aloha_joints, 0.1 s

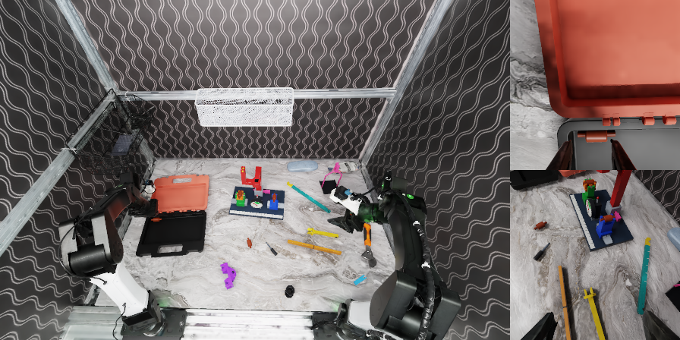R joints -21 81 71 -67 -49 -83, 300 -287 224, 41 65 -64, 89 -44 12, 74. L joints 18 106 72 -40 3 15, 379 427 68, 29 5 -96, 7 -100 -3, 35. Camera -82 -44 870, 66 4 -75, 3 -100 -3
[0.323, 1.842, 1.262, -0.692, 0.053, 0.258, 0.37, -0.369, 1.406, 1.239, -1.170, -0.859, -1.443, 0.78]

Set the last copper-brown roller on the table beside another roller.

[0.321, 1.862, 1.238, -0.732, 0.059, 0.246, 0.37, -0.369, 1.406, 1.239, -1.170, -0.859, -1.443, 0.79]
